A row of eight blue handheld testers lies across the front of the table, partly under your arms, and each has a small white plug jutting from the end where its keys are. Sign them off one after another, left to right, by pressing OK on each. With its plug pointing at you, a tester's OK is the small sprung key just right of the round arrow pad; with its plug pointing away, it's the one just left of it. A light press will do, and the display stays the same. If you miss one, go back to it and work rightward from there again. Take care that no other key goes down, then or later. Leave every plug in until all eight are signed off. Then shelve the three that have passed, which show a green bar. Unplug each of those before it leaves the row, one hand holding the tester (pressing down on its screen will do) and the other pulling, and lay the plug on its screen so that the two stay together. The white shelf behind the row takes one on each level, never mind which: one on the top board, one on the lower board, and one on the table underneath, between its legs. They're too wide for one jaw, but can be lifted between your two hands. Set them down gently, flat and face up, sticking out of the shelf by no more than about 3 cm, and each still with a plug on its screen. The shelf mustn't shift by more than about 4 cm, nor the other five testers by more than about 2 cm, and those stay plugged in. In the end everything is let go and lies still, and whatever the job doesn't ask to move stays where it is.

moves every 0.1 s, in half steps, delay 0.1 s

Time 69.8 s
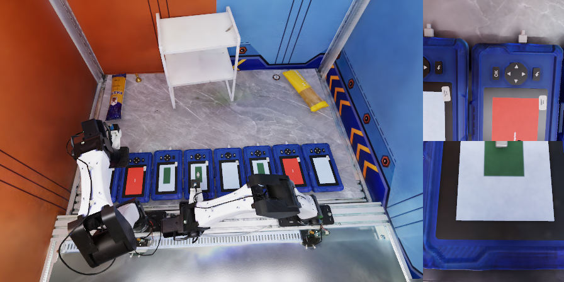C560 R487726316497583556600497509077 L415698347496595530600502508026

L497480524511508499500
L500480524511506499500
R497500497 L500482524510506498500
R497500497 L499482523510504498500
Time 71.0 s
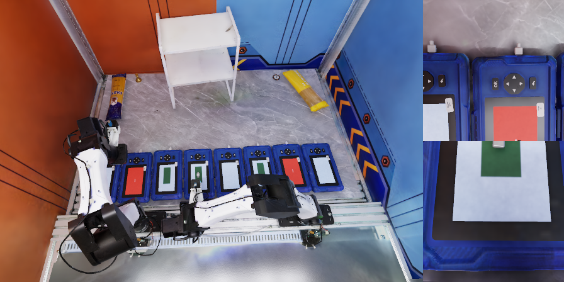C560 R487725316498582556600497509077 L415695350498594535600501504026

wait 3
R499504507
R497506516
R497508519
R497508521
R497508521501500501500
R498508520
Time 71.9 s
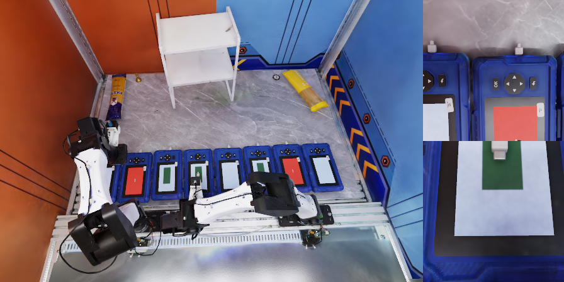C560 R486725318498583556600498507077 L415695350498594535600501504026

R500508543
R501508565
R500506591506500500500
R499500606507500498500
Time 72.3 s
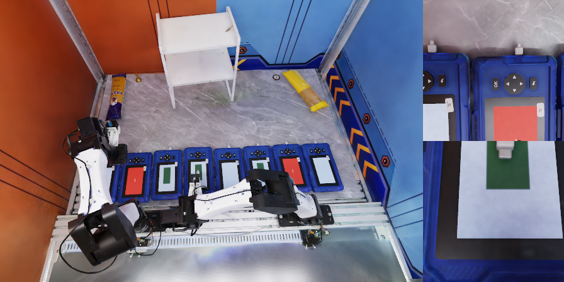C560 R486727322498583555600498507077 L415695350498594535600501504026

R499496592508498499500
R500494594508496499500
R499494595508496499500
R500496588507496501500
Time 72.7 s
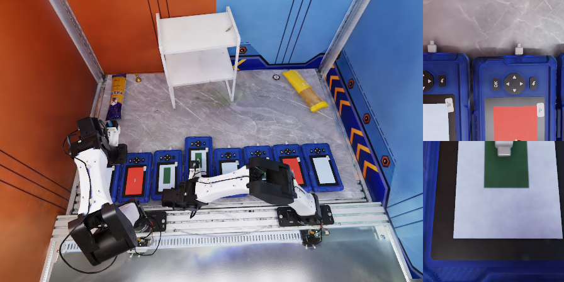C560 R485727337498583555600498506077 L415695350498594535600501504026

R500494594507496501500
R497494597507496501500
R494494585507496501500
R493494593507498501500
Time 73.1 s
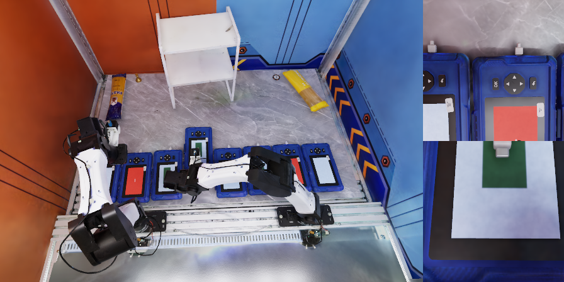C560 R485727348499583555600498506077 L415695350498594535600501504026

R489492597509500502500
R486494589509500502500
R486494597516502503500
R486494600521504503500
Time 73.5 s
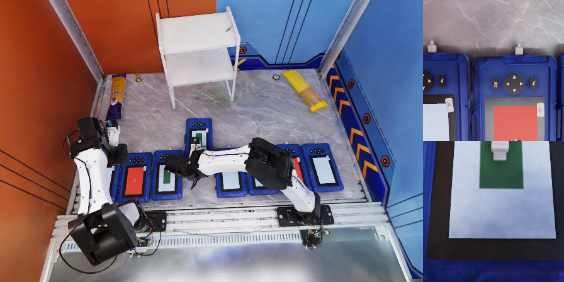C560 R485727361500583556600497504077 L415695350498594535600501504026

R489492591521504503500
R492492602527506503500
R497492609528506501500
R496492601528506501500
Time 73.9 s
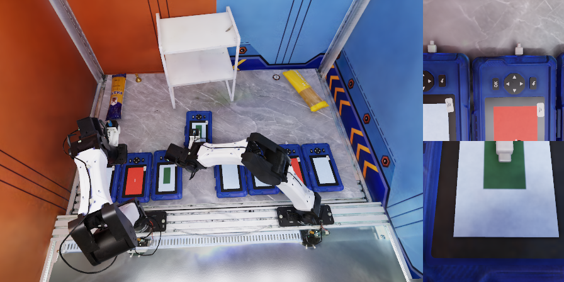C560 R484727370500580560600497503077 L415695350498594535600501504026

R499492606528508501500
R500492609528508501500
R499494601528508501500
R501494605528502501500
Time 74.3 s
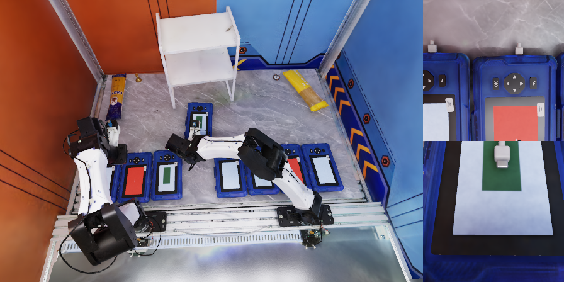C560 R484726385503573568600497499077 L415695350498594535600501504026

R501494608530498502500
R500496596526494501500
R502496603527492503500
R504496607528490501500
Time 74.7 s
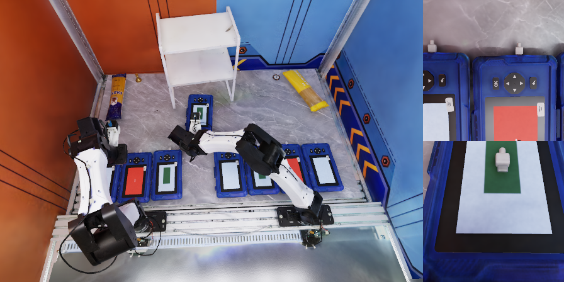C560 R484726396502567574600497500077 L415695349498594535600501504026

R502496595526490501500
R502496598527488503500
R498496599527484503500
R495498587524484503500
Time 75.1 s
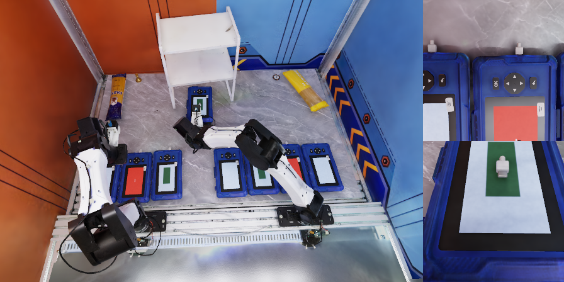C560 R484726410498558581600497505077 L415695349498594535600501504026

R492498584519484503500
R491500577511484502500
R486500573509484502500
R488502562506486502500
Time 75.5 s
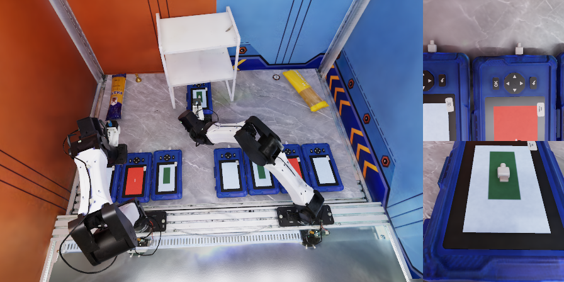C560 R484725420494553585600496509077 L415695349498594535600501504026

R489502552506486502500
R490502542503486503500
R488502538503488503500
R489504536502488504500
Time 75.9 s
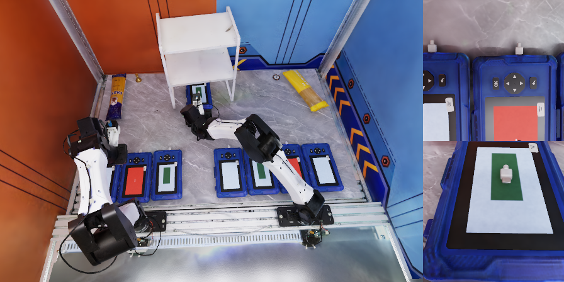C560 R483725427491552585599496513077 L415695349498594535600501504026

R489504533502490504500
R490504529502490504500
R492504527502490504500
R495504527502490504500
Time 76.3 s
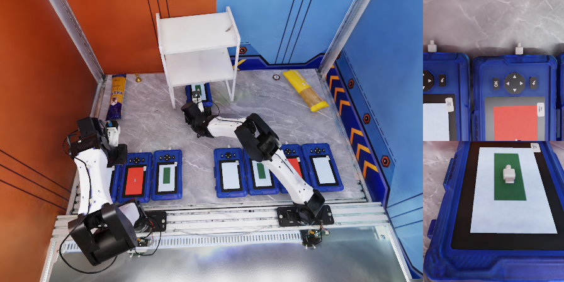C560 R482725430490552585599496515077 L415695349498594535600501504026

R494504524503492503500
R496504520503494503500
R495504517503494503500
R495504514502494504500
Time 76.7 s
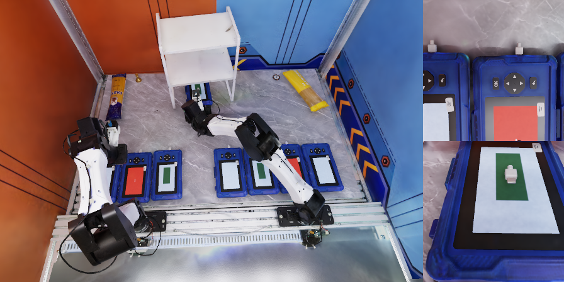C560 R482725431489552584599496516077 L415695349498594535600501504026

R495504514502494504500
R495504514502494504500
R497504513502496504500
R498504509
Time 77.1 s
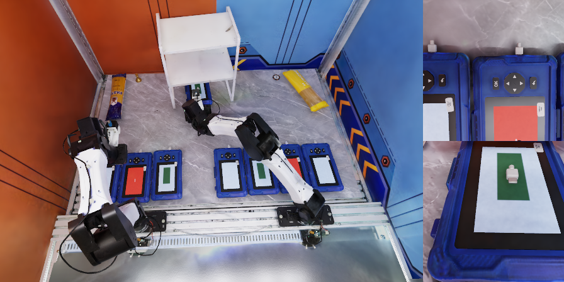C560 R482725432487552584598497517077 L415695349498594535600501504026

R499504504
hold
hold
R500504497
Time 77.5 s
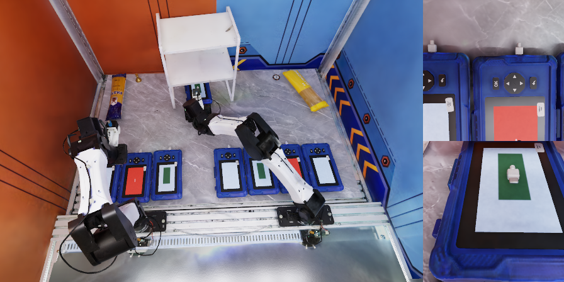C560 R482725433486551585598497518077 L415695349498594535600501504026

R500504497
hold
hold
R500504497
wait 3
R507498458 L545504497503510500500
R513494418 L590506492504522498500
R518484398 L625510485505532497500
R513470394 L632516478504530493500
